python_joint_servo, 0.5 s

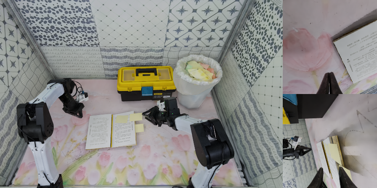R joints 14 100 50 7 -40 58, 380 -89 87, 38 76 -52, -22 -47 -85, 27. L joints 2 123 102 -74 12 25, 394 287 62, -11 -21 -97, -35 -90 24, 0. Camera -111 -64 884, 63 0 -78, 0 -100 0
right.servo_j([0.250, 1.750, 0.877, 0.125, -0.694, 1.013])
right.gripper.move(0.027)
left.servo_j([0.028, 2.150, 1.777, -1.294, 0.204, 0.432])
left.gripper.move(0.000)

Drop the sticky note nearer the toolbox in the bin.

right.servo_j([0.222, 1.765, 0.882, 0.114, -0.762, 0.980])
right.gripper.move(0.028)
